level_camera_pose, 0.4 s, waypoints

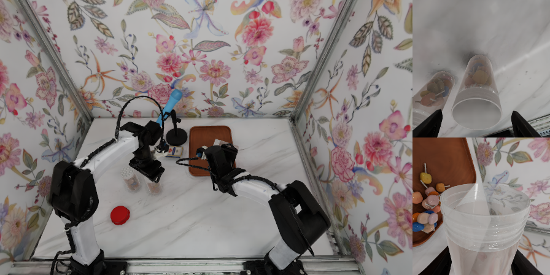R 91 730 538, 21 42 88, 23 -90 37, 63. L -222 764 448, -1 100 -4, 83 -1 -56, 81. Camera 894, 0 76 64, 100 0 0
R523683384521542588523410537063 L445691362499600496583499444081

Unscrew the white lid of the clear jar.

R499685364498524597587453513045 L445693362500600498583499444072
